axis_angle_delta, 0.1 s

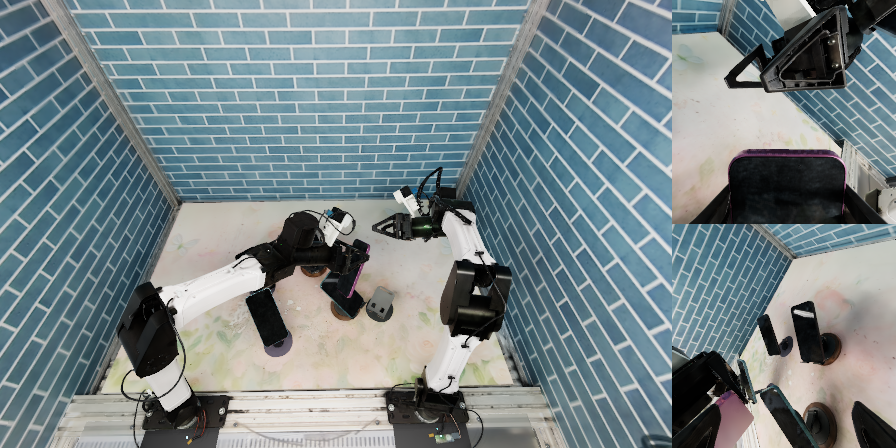R 401 -212 238, 23 92 -32, 52 -39 -76, 93. L 312 -136 247, 25 -89 -39, -73 -44 52, 71. Camera -124 -76 884, 65 -1 -76, -2 -100 -1

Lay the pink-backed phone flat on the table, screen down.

right position: -3.2 2.8 3.2; rotation: 0.67 -0.69 0.29 11.9
left position: -1.9 2.7 5.7; rotation: -0.83 -0.02 -0.56 15.1; gripper: 6.1
